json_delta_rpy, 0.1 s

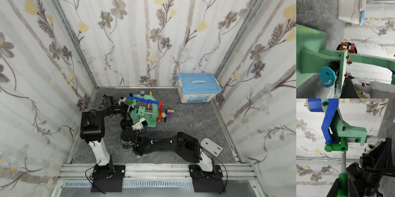R 263 185 257, 99 11 3, 3 -3 -100, 13. L 388 176 143, 18 -97 -15, 6 -14 99, 0. Camera -126 60 897, 63 0 -78, 0 -100 0

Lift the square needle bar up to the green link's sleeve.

{"right": {"grip": 0.00}, "left": {"position": {"x": -0.4, "y": 0.0, "z": 5.8}}}
